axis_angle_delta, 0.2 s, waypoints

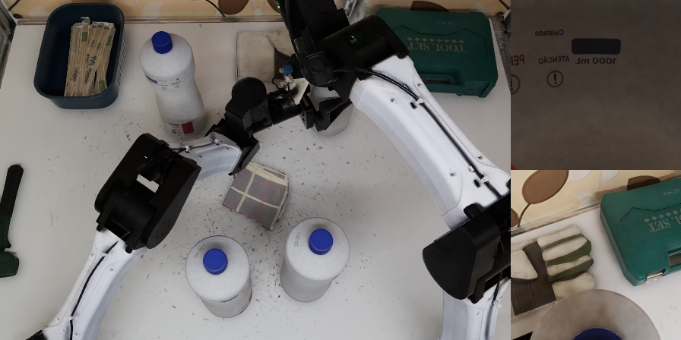R 480 -138 258, 70 -31 -64, -38 -92 2, 30. L 489 -147 137, 37 -92 11, -93 -37 3, 77. Camera -1 -2 854, 40 1 -92, 0 -100 -1

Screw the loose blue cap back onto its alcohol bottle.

right position: 0.3 -0.4 0.4; rotation: -0.01 -0.91 -0.41 1.1; gripper: 1.4
left position: -0.4 -0.1 0.5; rotation: -0.33 -0.48 -0.81 1.8; gripper: 6.0
